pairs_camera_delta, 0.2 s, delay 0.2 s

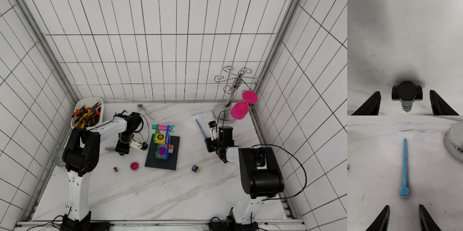R 197 131 997, -21 -11 97, 96 -23 18, 43. L -268 176 992, -30 59 75, -11 76 -64, 66. Camera 893, -1 -65 -76

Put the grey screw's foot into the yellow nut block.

R: position x=+0 y=+0 z=+0 grip=-1 | L: position x=+1 y=+4 z=+2 rotation rx=-0.1 ry=+0.4 rz=+0.0 grip=+1
